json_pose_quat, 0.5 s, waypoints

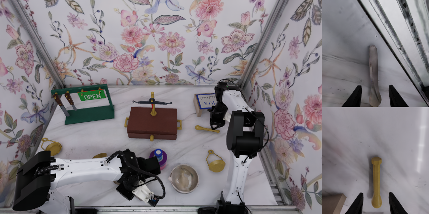R 410 -328 60, 1 4 -100, -98 21 -1, 38. L 92 59 61, 1 7 -100, -83 56 3, 40. Camera -144 -53 865, 64 0 -77, -1 -100 0
{"right": {"position": [0.410, -0.328, 0.060], "rotation": [0.017, -0.627, 0.779, 0.009], "gripper": 0.038}, "left": {"position": [0.092, 0.059, 0.061], "rotation": [0.018, -0.467, 0.884, 0.029], "gripper": 0.040}}

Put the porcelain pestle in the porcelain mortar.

{"right": {"gripper": 0.036}, "left": {"position": [0.092, 0.060, 0.061], "rotation": [0.029, -0.469, 0.883, 0.016]}}
